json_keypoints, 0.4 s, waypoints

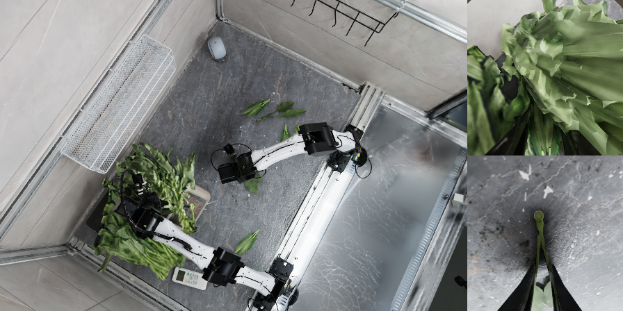R 315 -20 15, 11 -13 -99, -36 -93 8, 24. L 561 271 141, 43 -23 -87, -68 -72 -15, 43. Camera 235 199 1312, 11 -19 -98, -86 -50 0
{"right": {"points": [301.9, -4.3, 133.2, 323.2, 0.8, 13.1, 307.0, -40.4, 16.7]}, "left": {"points": [508.4, 298.1, 245.9, 539.1, 248.1, 136.6, 582.1, 293.4, 146.2]}}

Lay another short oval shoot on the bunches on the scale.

{"right": {"points": [305.5, 1.4, 137.1, 334.0, 10.4, 19.0, 318.4, -28.1, 19.6]}, "left": {"points": [512.6, 295.6, 259.0, 551.8, 244.2, 153.5, 592.8, 287.4, 165.1]}}
